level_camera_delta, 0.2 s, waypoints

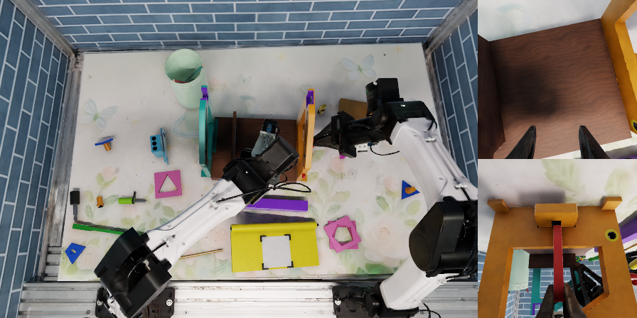R 188 750 247, -71 70 4, -5 1 -100, 8. L 47 776 206, 13 87 48, 97 0 -26, 43. Camera 868, -2 97 26, 100 2 0

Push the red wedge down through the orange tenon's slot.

R504491504502500502492 L500500500500500500501
